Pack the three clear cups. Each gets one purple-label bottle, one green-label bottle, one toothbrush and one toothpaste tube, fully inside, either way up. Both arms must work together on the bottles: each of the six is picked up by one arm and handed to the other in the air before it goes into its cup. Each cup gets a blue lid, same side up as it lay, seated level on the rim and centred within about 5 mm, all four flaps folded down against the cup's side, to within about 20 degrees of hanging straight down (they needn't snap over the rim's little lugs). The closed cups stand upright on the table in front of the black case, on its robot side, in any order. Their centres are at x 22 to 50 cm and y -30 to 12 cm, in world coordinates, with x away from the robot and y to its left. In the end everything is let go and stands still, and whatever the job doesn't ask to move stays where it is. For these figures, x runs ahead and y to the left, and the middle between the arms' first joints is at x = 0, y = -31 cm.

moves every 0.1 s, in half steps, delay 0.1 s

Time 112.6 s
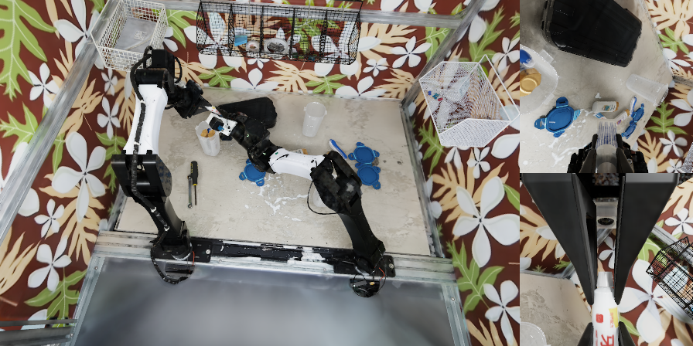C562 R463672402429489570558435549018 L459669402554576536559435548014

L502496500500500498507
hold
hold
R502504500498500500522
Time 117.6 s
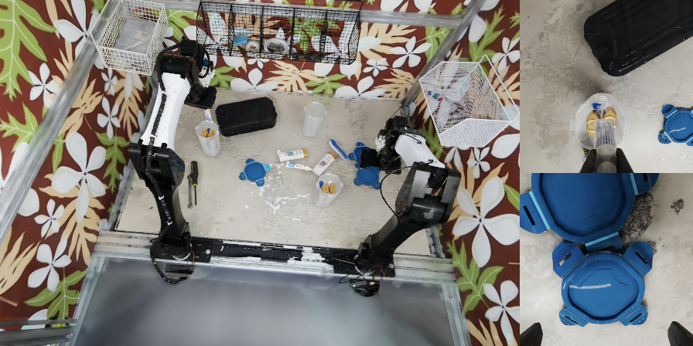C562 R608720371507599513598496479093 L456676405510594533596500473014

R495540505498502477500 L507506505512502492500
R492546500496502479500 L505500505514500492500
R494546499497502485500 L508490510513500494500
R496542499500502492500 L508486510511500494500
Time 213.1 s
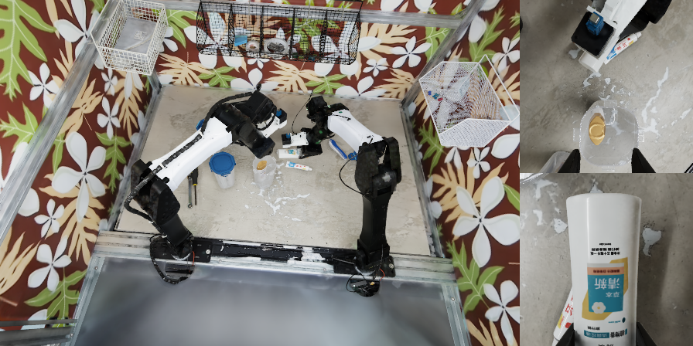C562 R538717386462593503493494600041 L507678369541588523563490423039

R420302472542562610500 L528404532439462427507
R420310482538560611500 L530414545445454426500
R433342499530544589500 L527450540456460443500
R443370499526530568500 L527468540470468457500
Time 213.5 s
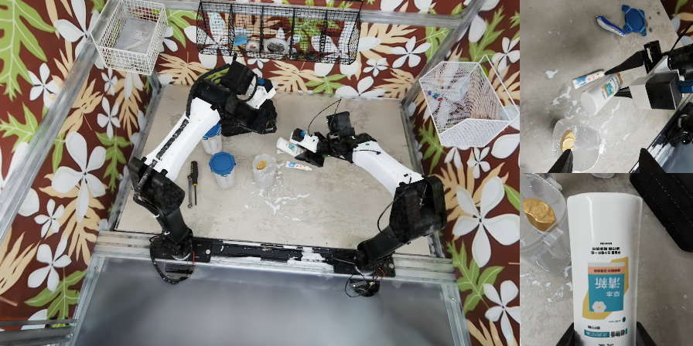C562 R531696375431563535535487593041 L508662378567572516568449447047

R459396510522516545500 L524486525481482474500
R475418513519510530500 L517496516487490485500
R483430513519504520500 L512498511492496490500
R486438509519500516500 L509502508493498493500
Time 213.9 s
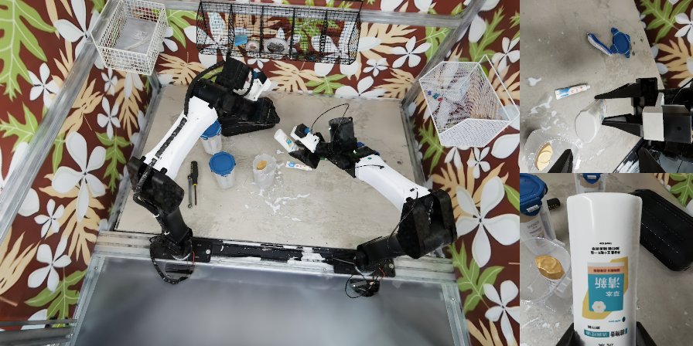C562 R528690376426553542544491589041 L510660380572567518567440456047

R487442506520500514500 L507502505495500495500
R489444504520498512500 L507504505495502495500
R489450502518498510500 L505506505
R491462502513498507500 L503506507
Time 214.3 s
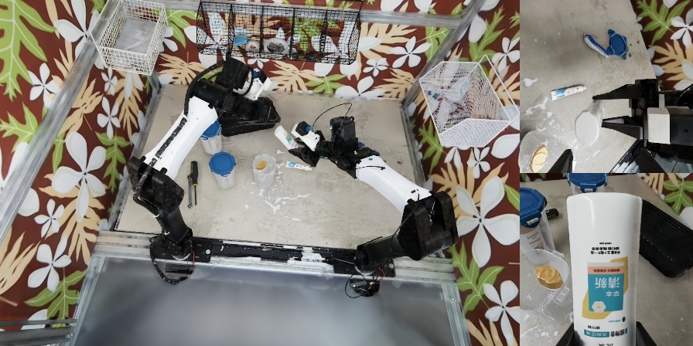C562 R527686376424548544545488589041 L511659380574566517565438457047

R493480503507498503500 L503508505
R497494504 L502506502
hold
hold
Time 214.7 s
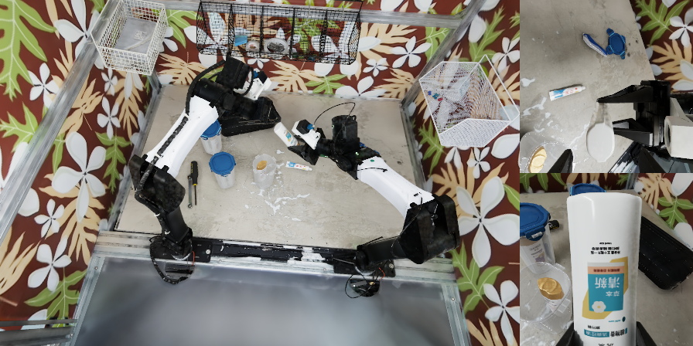C562 R526683376423545545544486589041 L511660381574565516565437458047

hold
L508508502502498500500
L514514503504496501500
L527532497
L534540492
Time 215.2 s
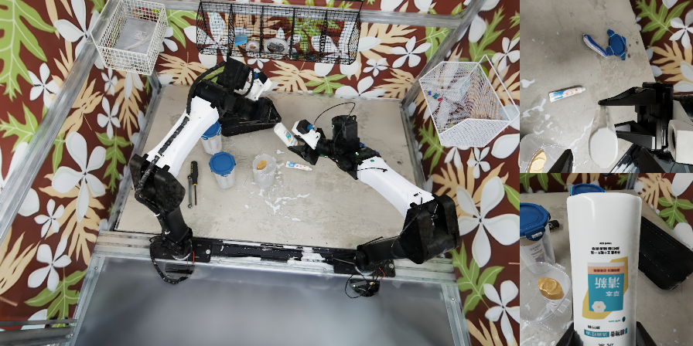C562 R526683376423545545544486589041 L512663382574565516565436459047

L533530488506498501500
L527514489508498502500
R502504500 L513492496510498500495
R502506500 L505486497508498500495
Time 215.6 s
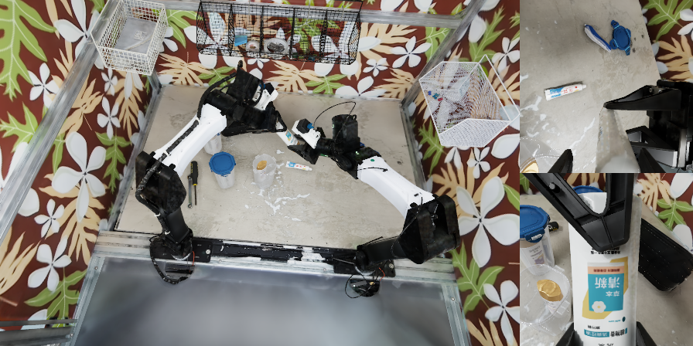C562 R526682376423544546544486589041 L517670380573567514566436459046

R502506500 L499488496506498499491
R502506500 L499488494506498501491
R502504500 L497490493506498501491
L497486493506498501491
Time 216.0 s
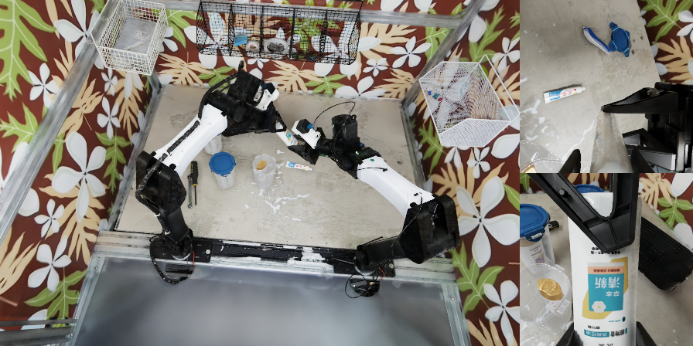C562 R526683376423545545544486589041 L517670380574566514565436459033

L497488493506498501491
L497486493506498501491
L497488495504498501491
L496492497504500501491
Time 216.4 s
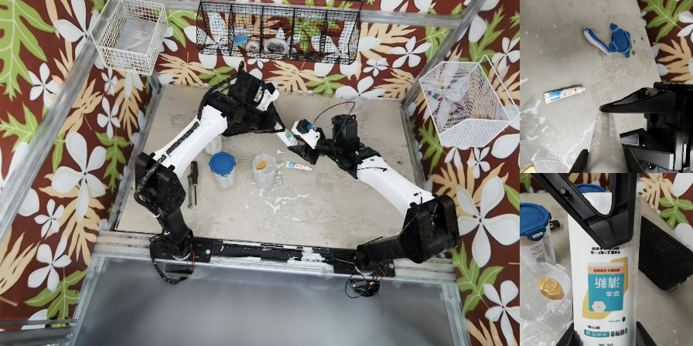C562 R525682376422545545543486589041 L517669379573566516566437458024

L498494498502500500491
R502504500 L498496498502500500495
R502506500 L498496498502500500495
R502506500 L498498498500502500495
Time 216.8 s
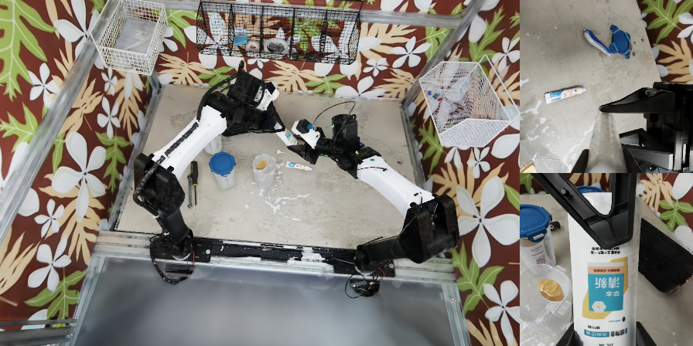C562 R525682376422544545543485589041 L517669379573566517566438458023

R502506500 L500498500500502500506
R502506500
R502506500
R504506501498504500522
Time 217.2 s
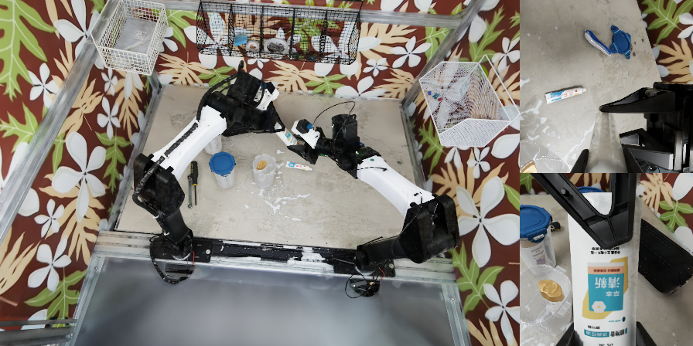C562 R525682376422544545543485589041 L517669379573566517566438458024

R504506501498504500522
R502506498498502498514
R501506496 L504494501
R509504487498496498500 L504494503
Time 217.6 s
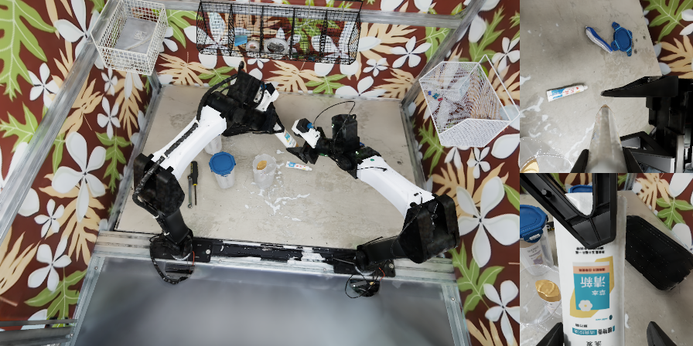C562 R526682377423545546545486588062 L517669379572567516567439458024

R516500481 L506494503
R538496471493498497500 L502498500
R558486462491498494500 L500502500500500500500
R584498478482506488496 L488508489508506514500
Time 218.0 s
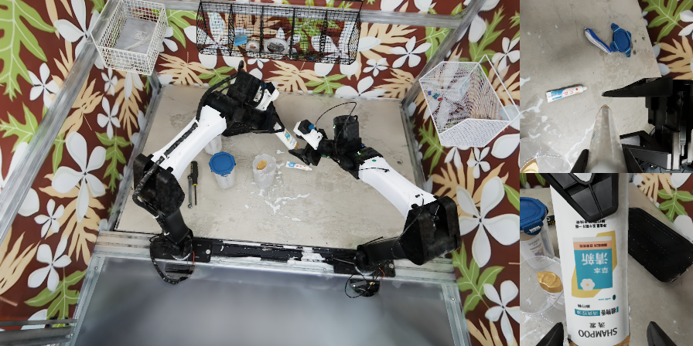C562 R531683375426548546547489588062 L517669379572567517567439458024

R595518494471512482500 L478510479513510527500
R604550520456522473492 L459504459527524552500
R609576537443528467494 L447496439537536572500
R615602547437534459491 L439502427542546586500
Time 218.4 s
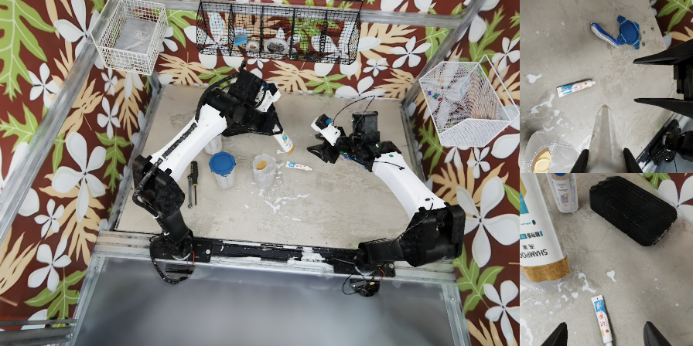C562 R548687380438563546558497582054 L515665374563575518570455444024

R622612544433540455494 L427522427541550595500
R625606540440540452493 L433540444528538585500
R628598543444540451495 L443544467519528569500
R622588542450538452500 L461542490510514545500
